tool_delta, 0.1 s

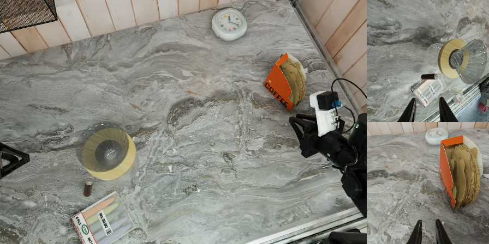R 276 653 258, -41 52 75, 90 12 41, 18. L -318 538 130, 44 85 29, 88 -47 3, 31. Camera 756, 0 93 36, 100 0 0

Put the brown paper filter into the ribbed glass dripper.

R497519501507510490499 L500500500500500500501
